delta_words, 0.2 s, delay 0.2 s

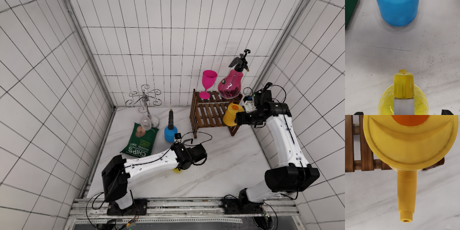R 400 605 484, -1 88 47, 100 -1 3, 75. L 43 720 342, -8 81 59, 99 -1 15, 64. Camera 894, 1 76 65, 100 -2 0

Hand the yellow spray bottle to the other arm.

R right 0 tipaway 0 open 1 L right 2 down 2 near 1 tipnear 1 close 1
